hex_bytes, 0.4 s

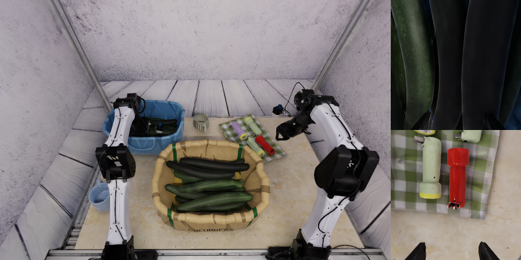R 393 627 517, -12 97 22, 89 1 45, 48. L -257 702 590, 11 97 19, -6 20 -98, 47. Camera 803, 0 75 66, 100 1 0

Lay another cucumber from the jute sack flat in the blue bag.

80080080080080080074E8377526189567EC82677B
